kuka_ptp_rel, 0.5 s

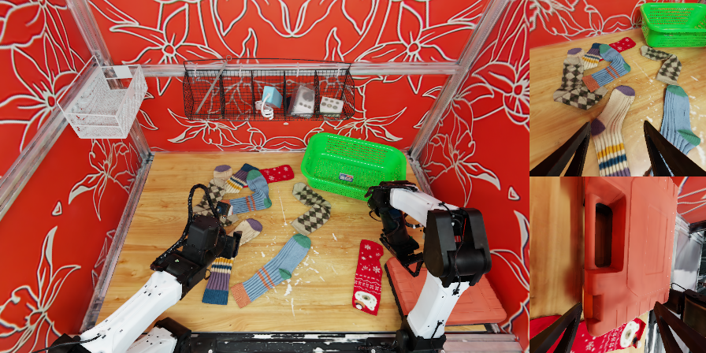R joints 5 108 73 -86 21 89, 219 -346 71, -46 -38 -80, -85 -8 52, 92. L joints -26 56 30 -11 -6 -3, 288 180 137, 76 -27 -59, -34 -94 0, 70. Camera -133 65 875, 65 1 -76, 0 -100 -1

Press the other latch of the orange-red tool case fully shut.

R: PTP_REL {A1 -0.97, A2 -1.40, A3 2.91, A4 0.92, A5 -0.79, A6 -1.59}
R: GRIP(91.7)
L: GRIP(70.5)
